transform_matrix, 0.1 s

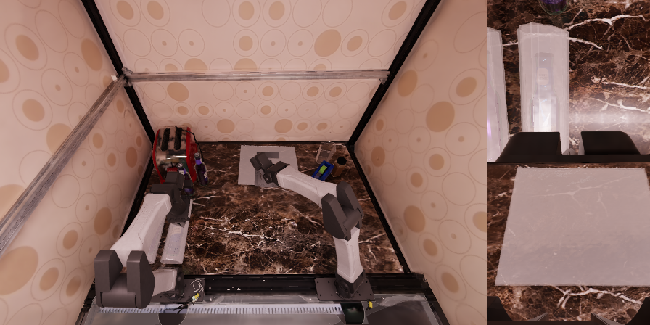R 411 -43 76, 62 -4 -78, -5 -100 1, 50. L 206 296 97, 20 0 -98, 1 -100 0, 0. Camera -125 62 876, 64 -1 -77, -1 -100 0
right matrix: 0.783 -0.049 0.621 0.411 -0.030 -0.999 -0.041 -0.043 0.622 0.013 -0.783 0.076; gripper: 0.050
left matrix: 0.980 0.011 0.200 0.206 0.011 -1.000 -0.001 0.296 0.199 0.003 -0.980 0.097; gripper: 0.000

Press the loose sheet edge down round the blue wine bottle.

right matrix: 0.783 -0.048 0.621 0.411 -0.029 -0.999 -0.040 -0.043 0.622 0.013 -0.783 0.076
left matrix: 0.970 0.002 0.242 0.211 0.002 -1.000 0.002 0.312 0.242 -0.002 -0.970 0.123
